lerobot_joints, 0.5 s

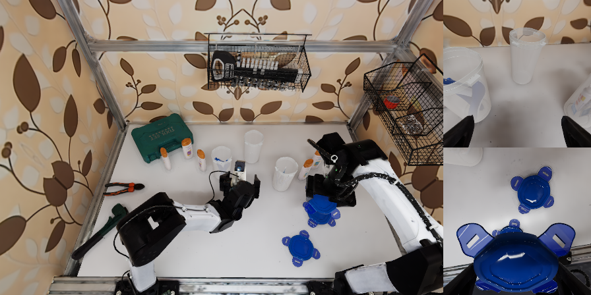R joints 15 82 83 -90 1 29, 226 -245 196, 2 0 -100, -24 -97 -1, 87. L joints -54 104 50 29 -38 -20, 360 -5 122, 92 -21 -34, -20 -98 6, 94. Camera -119 61 887, 63 1 -78, 0 -100 -1
{"right_j1.pos": 15.1, "right_j2.pos": 82.3, "right_j3.pos": 82.9, "right_j4.pos": -89.6, "right_j5.pos": 0.5, "right_j6.pos": 29.3, "right_grip.pos": 92, "left_j1.pos": -54.0, "left_j2.pos": 103.8, "left_j3.pos": 49.7, "left_j4.pos": 29.0, "left_j5.pos": -37.7, "left_j6.pos": -20.0, "left_grip.pos": 100}

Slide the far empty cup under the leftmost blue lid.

{"right_j1.pos": 14.5, "right_j2.pos": 82.9, "right_j3.pos": 83.0, "right_j4.pos": -90.5, "right_j5.pos": 0.1, "right_j6.pos": 29.4, "right_grip.pos": 87, "left_j1.pos": -52.2, "left_j2.pos": 128.7, "left_j3.pos": 63.3, "left_j4.pos": 61.0, "left_j5.pos": -42.7, "left_j6.pos": -6.4, "left_grip.pos": 100}
